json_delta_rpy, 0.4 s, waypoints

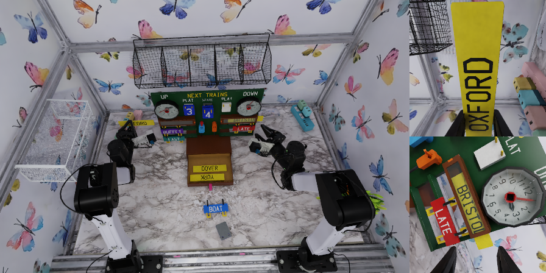R 450 -191 183, 90 44 -5, 24 -38 89, 48. L 519 350 172, 100 0 0, 0 0 -100, 29. Camera -89 36 945, 57 0 -82, -3 -100 -2

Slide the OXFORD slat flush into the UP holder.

{"right": {"position": {"x": 12.8, "y": -18.9, "z": -9.2}, "rotation": {"roll": -13.5, "pitch": -8.2, "yaw": -7.1}, "grip": 0.52}, "left": {"position": {"x": -0.1, "y": -0.1, "z": -0.2}, "grip": 0.19}}
